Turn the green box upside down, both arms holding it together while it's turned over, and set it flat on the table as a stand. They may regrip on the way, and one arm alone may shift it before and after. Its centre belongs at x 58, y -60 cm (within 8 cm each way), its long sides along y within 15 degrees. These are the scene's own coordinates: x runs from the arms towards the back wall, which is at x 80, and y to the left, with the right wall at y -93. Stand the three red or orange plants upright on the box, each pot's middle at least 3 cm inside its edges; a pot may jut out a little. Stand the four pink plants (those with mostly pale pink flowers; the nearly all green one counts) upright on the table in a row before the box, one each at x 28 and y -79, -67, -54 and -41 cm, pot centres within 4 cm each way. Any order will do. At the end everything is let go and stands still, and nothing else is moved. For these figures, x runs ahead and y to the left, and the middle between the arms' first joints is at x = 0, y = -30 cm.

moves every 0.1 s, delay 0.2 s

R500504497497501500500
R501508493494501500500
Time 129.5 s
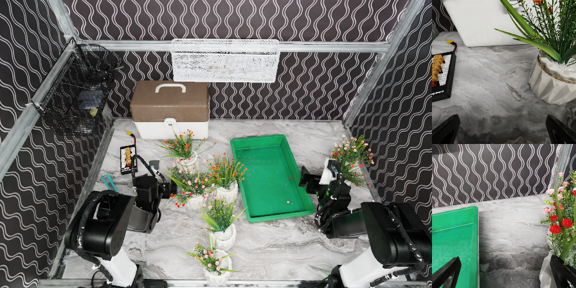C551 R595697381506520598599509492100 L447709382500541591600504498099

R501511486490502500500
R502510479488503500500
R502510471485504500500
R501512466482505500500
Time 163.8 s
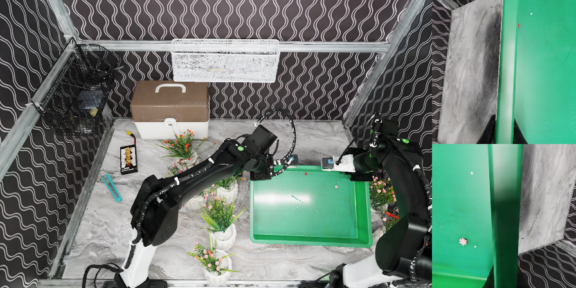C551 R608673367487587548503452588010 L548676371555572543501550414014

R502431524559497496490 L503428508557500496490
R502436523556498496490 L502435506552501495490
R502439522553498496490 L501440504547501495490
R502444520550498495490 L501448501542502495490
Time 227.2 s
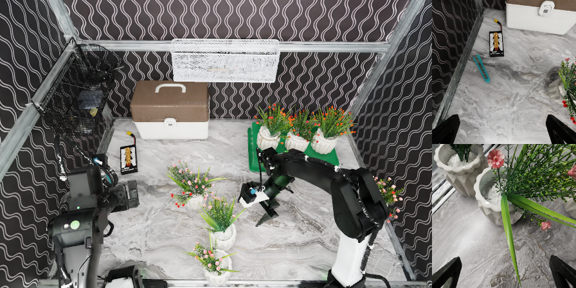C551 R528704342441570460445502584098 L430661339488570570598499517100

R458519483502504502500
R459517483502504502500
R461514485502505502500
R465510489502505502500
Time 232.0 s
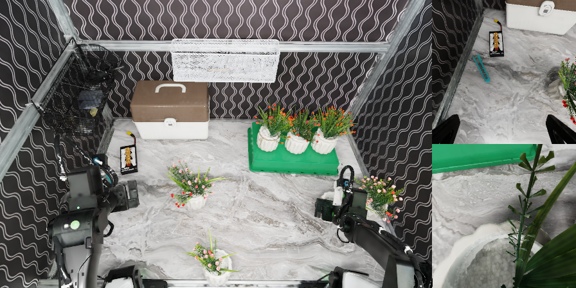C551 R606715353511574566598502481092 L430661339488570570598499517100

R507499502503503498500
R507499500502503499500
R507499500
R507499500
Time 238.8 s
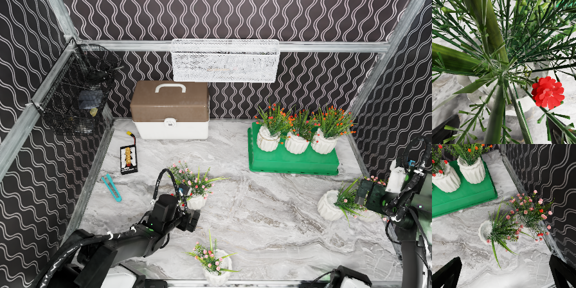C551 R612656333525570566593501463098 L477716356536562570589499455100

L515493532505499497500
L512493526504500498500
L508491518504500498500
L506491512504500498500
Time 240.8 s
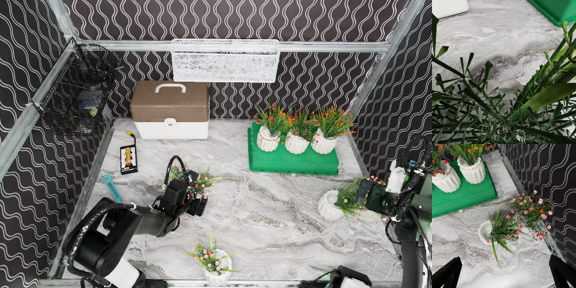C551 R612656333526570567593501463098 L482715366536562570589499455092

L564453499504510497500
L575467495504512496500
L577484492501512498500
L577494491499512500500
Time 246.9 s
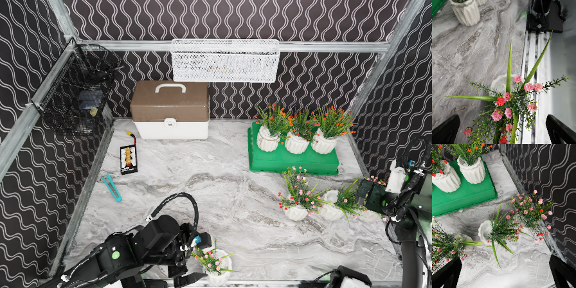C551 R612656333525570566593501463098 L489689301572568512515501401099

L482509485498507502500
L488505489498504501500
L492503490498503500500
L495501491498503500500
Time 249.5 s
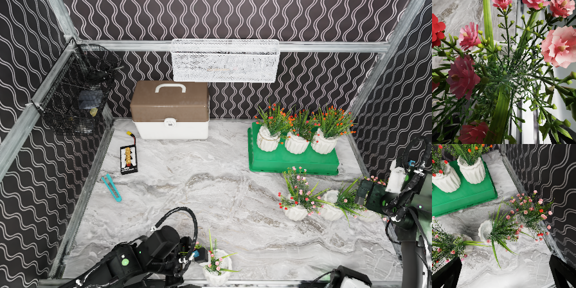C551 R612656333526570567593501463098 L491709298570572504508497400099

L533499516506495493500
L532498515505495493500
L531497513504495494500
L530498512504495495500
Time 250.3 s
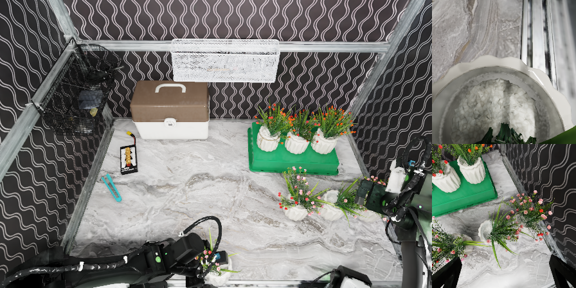C551 R612656333526570567593501463098 L502719299567574503509497400099

L513487509504497495500
L513487509504497495500
L512488509503497496500
L511488509503497496500
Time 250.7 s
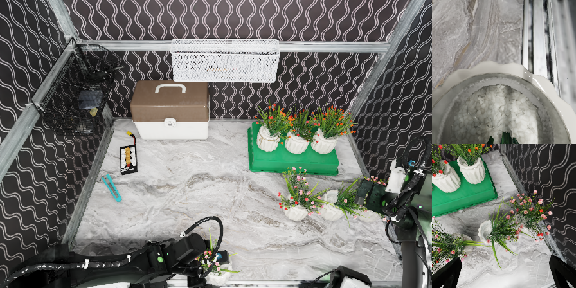C551 R612656333526570567593501463098 L503719299568573504509497400099

L510489507503497496494
L506493505502498497494
L502497502501499499488
L501499502500499500488
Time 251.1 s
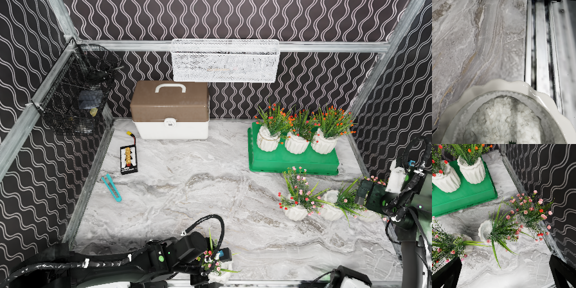C551 R612656333526570567593501463098 L506716301570571507511499401094

L500499501500500500488
L500499501500500500494
L500499500500500500494
L500499499500500500494
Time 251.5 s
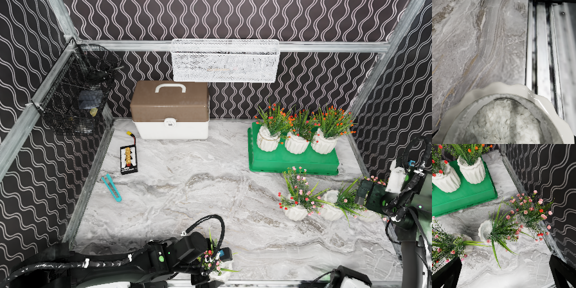C551 R612656333526570567593501463098 L506716301570571507511499401092

L497498498499500502504
L494498498498500504500
L497483500499499503500
L502468503
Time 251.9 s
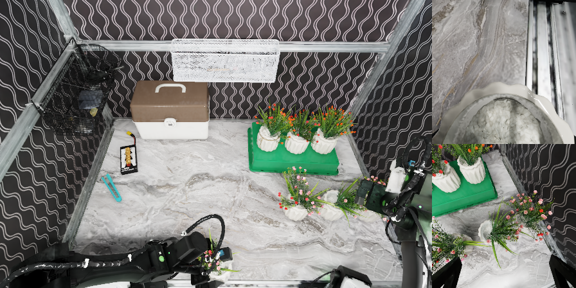C551 R612656333526570567593501463098 L505716301569572507512499401092

L521456525501494497500
L536454544502489494500
L545470561501484496500
L548484567501481498500
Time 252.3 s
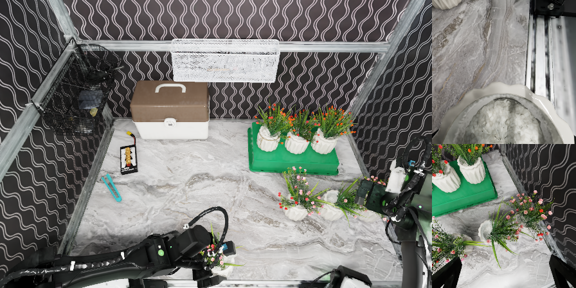C551 R612656333526570567593501463098 L510703307570571512517500401092

L549490569501480498500
L552487572502480496500
L554483574503480494500
L553482575504480494500
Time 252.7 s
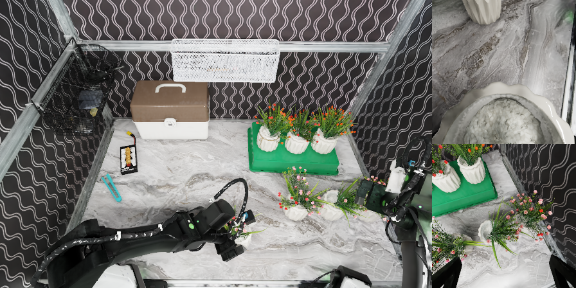C551 R612656333526570567593501463098 L525704327562575522535499406092

L549488568504482494500
L545494561504484494500
L531510542504489495500
L520521527504493495500
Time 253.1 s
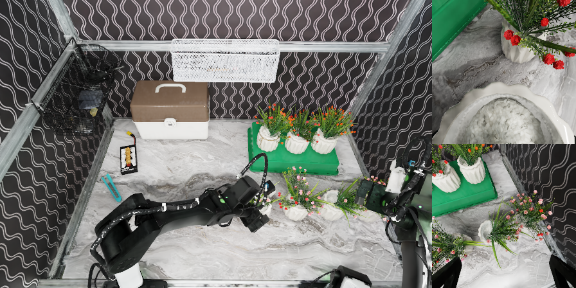C551 R612656333526570567593501463098 L542701349559573535551499414092

L509529514503496496500
L505531509502498496500
L501528505502499497500
L498525503501499499500
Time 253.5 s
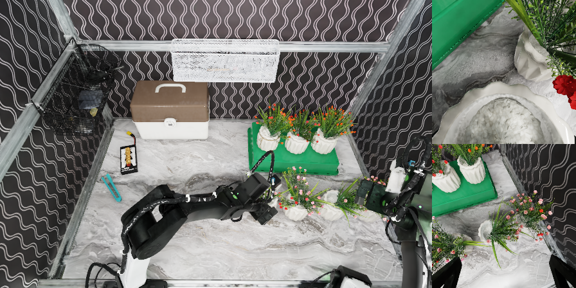C551 R612656333526570567593501463098 L546710354558572538555499417092

L499513503
L500504504502499497500
L499502504502499498500
L499503503
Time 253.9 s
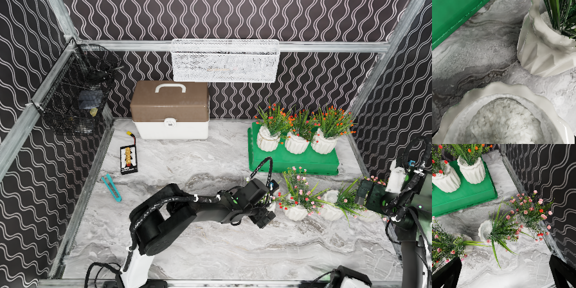C551 R612656333526570567593501463098 L546716354557573538556499417092

L498504503
L498504503
L498504502
L499502502
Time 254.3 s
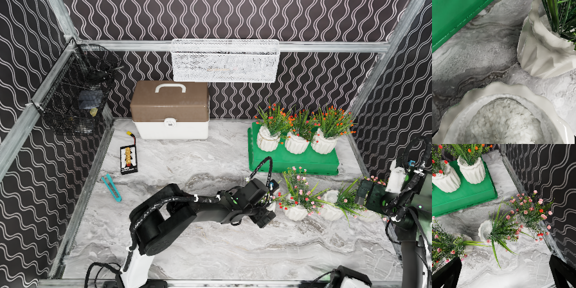C551 R612656333526570567593501463098 L546716354558572538556500417092

L499501502
hold
hold
hold
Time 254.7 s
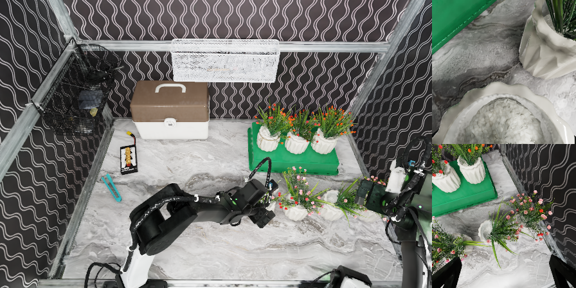C551 R612656333526570567593501463098 L546716355558571540556500417092

hold
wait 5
L500501499499500500514
L500501499499500500509
L500501499499500500507
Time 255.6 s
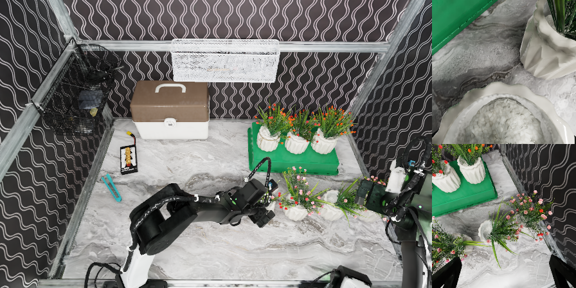C551 R612656333526570567593501463098 L546716355558571540556500417093

L498502498
L494501495
L490500492
L479495485
L471485479499500501500
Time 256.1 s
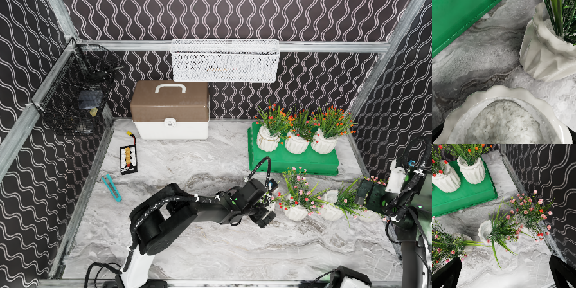C551 R612656333526570567593501463098 L545717354558571540557500418099

L459471471500501500500
L452465465500501500500
L441465461498502502500
L436467460496503505500
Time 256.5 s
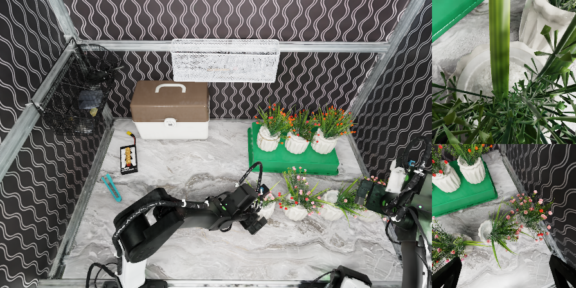C551 R612656333526570567593501463098 L533712346558572539557500418099

L435462469495503506500
L437459474494505507500
L440456480494505506500
L442455481494506506500
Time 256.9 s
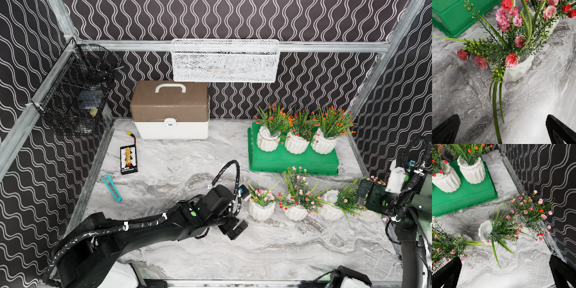C551 R612656333526570567593501463098 L515695340559570541558499418099

L451452484495506504500
L457451486496507503500
L466460486497506502500
L471468487497506502500
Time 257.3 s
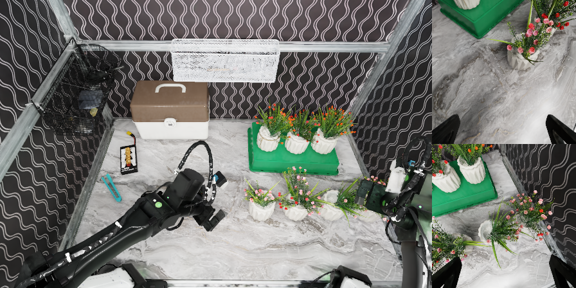C551 R612656333526570567593501463098 L498677341558570542559500420099

L481478487497505502500
L487482490499504501500
L495489490499505500500
L497493490499504500500
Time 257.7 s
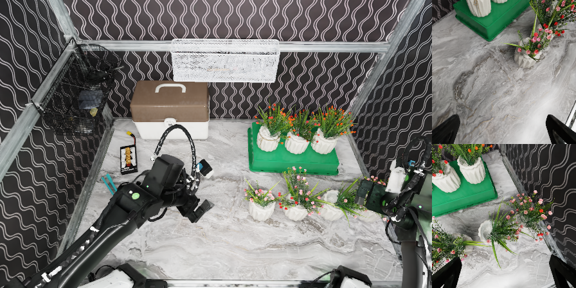C551 R612656333526570567593501463098 L491668341557571542560500420099

L499494491499504500500
L500493491500504499500
L501492492500504499500
L501492493500504499500
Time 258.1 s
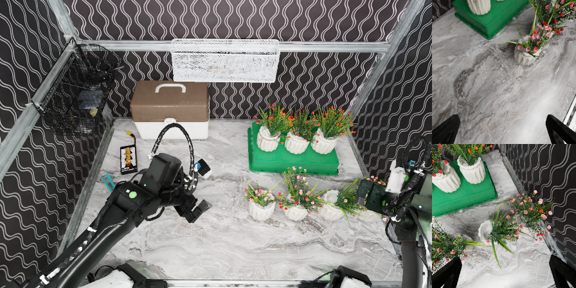C551 R612656333526570567593501463098 L490669340556572541559499419099

L501493494500503499500
L500495496
L500499497
hold
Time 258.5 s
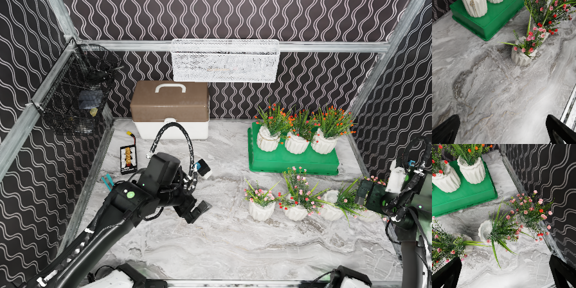C551 R612656333526570567593501463098 L490667339558571540557499418099

hold
hold
hold
hold
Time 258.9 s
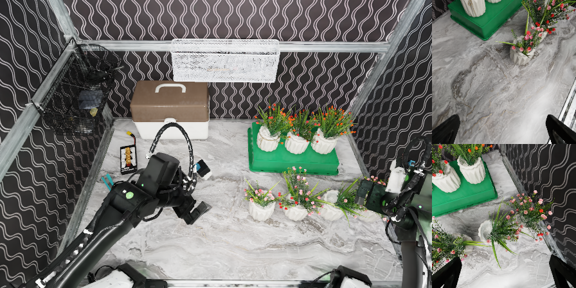C551 R612656333526570567593501463098 L490667338559571539556499417099

hold
hold
hold
hold
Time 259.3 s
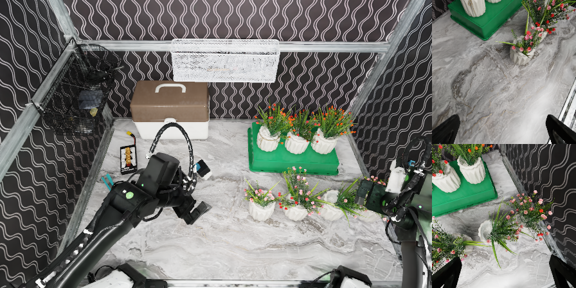C551 R612656333526570567593501463098 L490667338559571539556499417099

hold
hold
hold
hold
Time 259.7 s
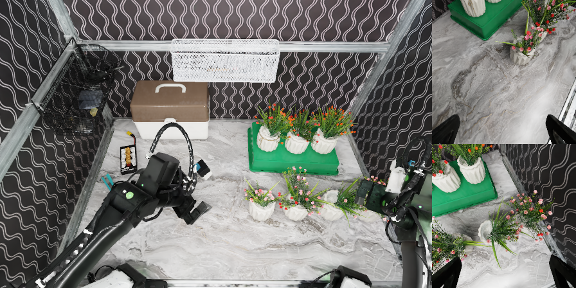C551 R612656333526570567593501463098 L490667338559571539556499417099

hold
hold
hold
hold
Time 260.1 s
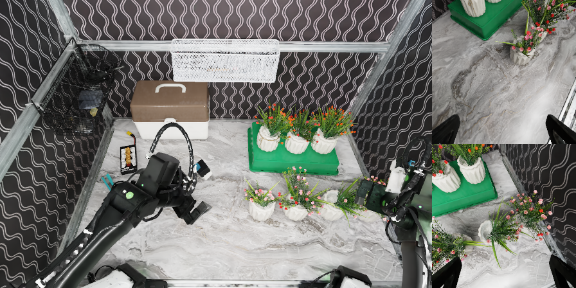C551 R612656333526570567593501463098 L490667338559571539556499417099

done
